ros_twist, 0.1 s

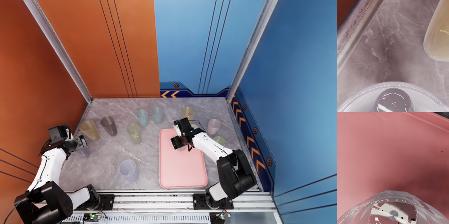R 314 -155 79, 40 19 -90, 43 -90 0, 92. L 268 447 126, 50 28 -82, 49 -87 0, 82. Camera -127 -87 880, 64 1 -77, -1 -100 -1

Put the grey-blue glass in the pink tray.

right_twist: {linear: {x: -0.020, y: -0.030, z: 0.197}, angular: {x: -0.08, y: 0.14, z: -0.22}}
right_gripper: {position: 0.094}
left_twist: {linear: {x: -0.036, y: -0.014, z: 0.076}, angular: {x: -0.06, y: 0.13, z: 0.07}}
left_gripper: {position: 0.067}
